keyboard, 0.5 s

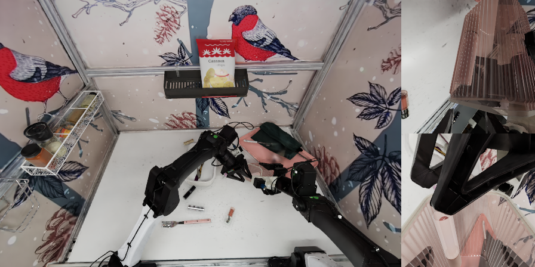R 241 658 401, -52 45 73, 15 -79 60, 68. L 171 646 372, 69 62 -38, 63 -77 -10, 33. Camera 817, -1 72 70, 100 2 0

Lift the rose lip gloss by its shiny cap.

R> d36 f5 w40 e12 j15 x18 L> a22 f11 s21 i12 q2 j5
